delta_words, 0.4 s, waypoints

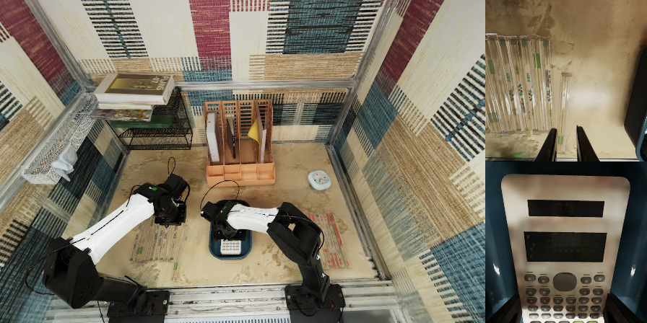R -58 893 337, 0 99 14, 100 -1 2, 77. L -259 789 353, -1 99 14, 100 1 3, 18. Camera 915, -1 77 63, 100 1 0

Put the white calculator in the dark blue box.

R right 1 away 2 tipaway 1 close 15 L right 0 tipaway 0
